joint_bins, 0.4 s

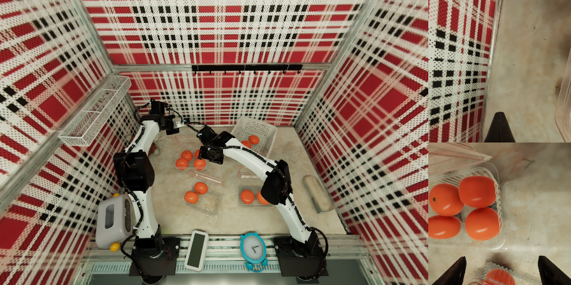R joints 46 135 131 -65 4 55, 382 80 132, 29 20 -94, -13 -96 -25, 80. L joints 1 125 116 -41 22 82, 571 256 193, 60 -37 -71, -79 -15 -59, 0. Camera -51 54 796, 64 0 -77, -1 -100 0

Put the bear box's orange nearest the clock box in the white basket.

128 128 128 128 128 128 216 127 127 127 128 126 127 0
